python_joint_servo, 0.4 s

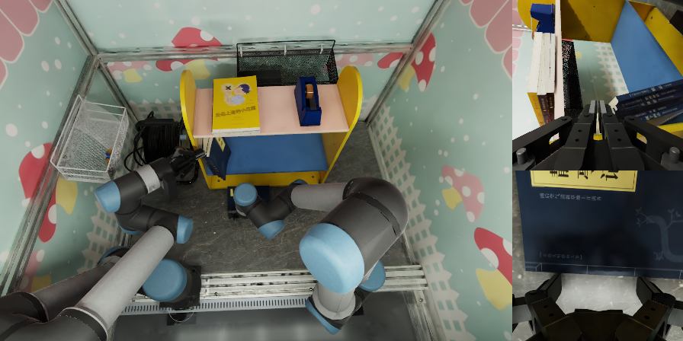R joints -142 -74 134 -152 -92 36, 254 56 11, 6 0 -100, 5 -100 0, 85. L joints -198 -115 152 -198 -120 96, 352 200 359, 62 -73 -27, -22 17 -96, 4. Camera -103 46 1075, 48 -3 -88, -4 -100 1
right.servo_j([-2.470, -1.297, 2.341, -2.659, -1.610, 0.625])
right.gripper.move(0.085)
left.servo_j([-3.457, -2.012, 2.650, -3.455, -2.098, 1.682])
left.gripper.move(0.004)

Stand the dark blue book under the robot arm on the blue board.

right.servo_j([-2.428, -1.312, 2.330, -2.654, -1.690, 0.634])
